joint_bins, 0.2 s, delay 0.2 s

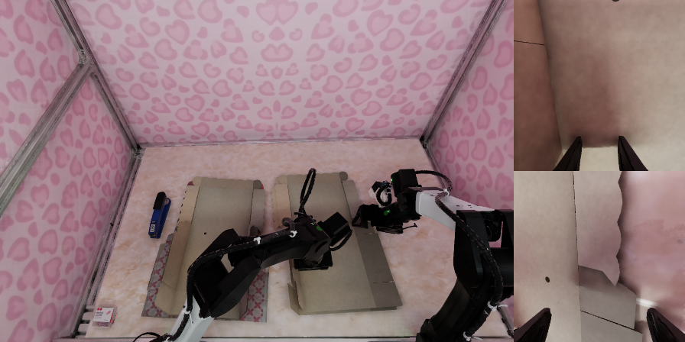R joints -2 103 61 -34 -24 3, 360 -250 33, 22 39 -89, 0 -92 -40, 85. L joints -58 123 90 -48 -5 -56, 253 -60 20, 16 -9 -98, -1 -100 9, 31. Camera -100 65 897, 63 2 -78, -3 -100 -5

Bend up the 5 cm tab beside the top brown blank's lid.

134 128 128 130 130 134 249 126 132 134 125 127 126 93
